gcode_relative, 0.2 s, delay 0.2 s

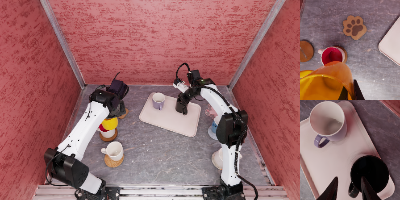R 498 -134 143, 34 34 -88, 69 -73 -1, 39. L 328 236 234, 41 14 -90, 29 -96 -2, 10. Camera -119 62 883, 63 0 -77, 0 -100 1

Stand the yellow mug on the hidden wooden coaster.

T1 G91 G1 X0.0 Y0.0 Z0.0 A0.0 B0.0 C0.0 S39.5
T2 G91 G1 X4.3 Y51.4 Z-20.4 A1.1 B-0.9 C0.6 S0.0
